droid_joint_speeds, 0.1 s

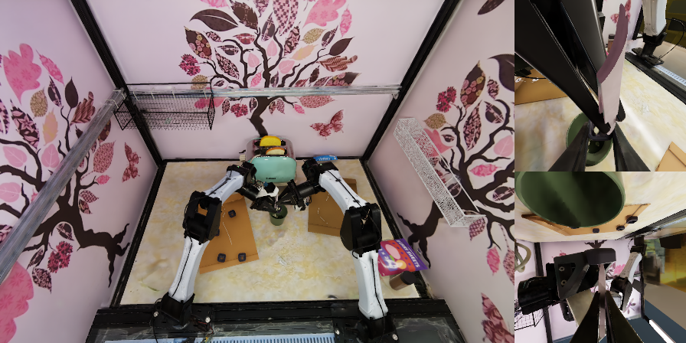R joints 19 138 125 -79 -69 93, 388 -7 180, -31 88 -37, -95 -30 8, 9. L joints -19 139 117 -69 67 89, 392 6 129, -30 -87 -40, -95 32 1, 30. Camera -85 39 907, 65 5 -76, 8 -100 0

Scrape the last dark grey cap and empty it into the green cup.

[-0.05, 0.01, 0.03, 0.02, 0.00, -0.22, 1.00, 0.00, -0.01, 0.00, 0.01, 0.00, -0.01, 0.79]
